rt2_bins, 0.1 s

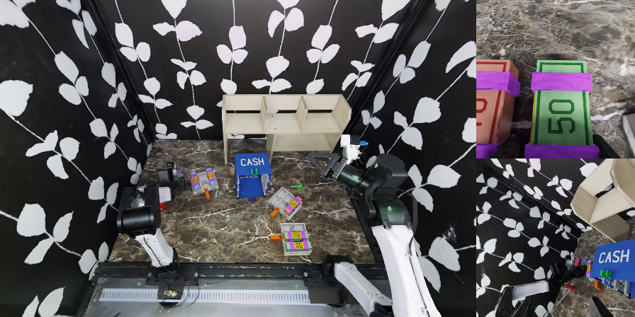R 255 -177 422, 64 77 -6, 40 -40 -83, 49. L 418 375 23, 71 10 -70, 14 -99 0, 63. Camera -134 55 883, 64 0 -77, 1 -100 1

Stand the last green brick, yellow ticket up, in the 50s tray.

0 128 128 128 128 128 128 120 128 128 128 128 128 128 81
